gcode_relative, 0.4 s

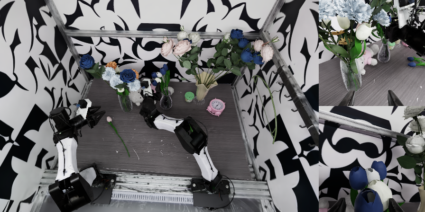R 474 19 284, 97 -20 14, -23 -94 24, 50. L 287 281 277, 72 -67 -18, -67 -74 2, 38. Camera -164 -40 997, 56 3 -83, 5 -100 0

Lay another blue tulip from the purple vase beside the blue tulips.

T1 G91 G1 X0.8 Y0.2 Z0.5 A0.2 B0.0 C0.0 S45.1
T2 G91 G1 X0.0 Y0.0 Z0.0 A0.0 B0.0 C0.0 S38.1
